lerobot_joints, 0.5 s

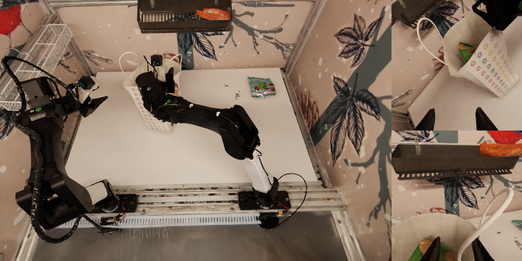R joints 57 123 104 13 68 4, 433 68 305, 98 -21 -6, -20 -98 2, 38. L joints 25 64 63 -37 54 62, 323 302 306, 75 -53 -38, -66 -61 -45, 45. Camera -182 -43 855, 52 0 -85, -2 -100 -2
{"right_j1.pos": 57.0, "right_j2.pos": 122.6, "right_j3.pos": 104.2, "right_j4.pos": 12.5, "right_j5.pos": 68.2, "right_j6.pos": 4.2, "right_grip.pos": 42, "left_j1.pos": 25.0, "left_j2.pos": 64.4, "left_j3.pos": 63.2, "left_j4.pos": -37.1, "left_j5.pos": 54.2, "left_j6.pos": 61.8, "left_grip.pos": 49}

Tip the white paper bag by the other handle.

{"right_j1.pos": 57.0, "right_j2.pos": 122.2, "right_j3.pos": 103.7, "right_j4.pos": 12.7, "right_j5.pos": 68.2, "right_j6.pos": 4.0, "right_grip.pos": 0, "left_j1.pos": 25.0, "left_j2.pos": 64.4, "left_j3.pos": 63.2, "left_j4.pos": -37.1, "left_j5.pos": 54.2, "left_j6.pos": 61.8, "left_grip.pos": 50}
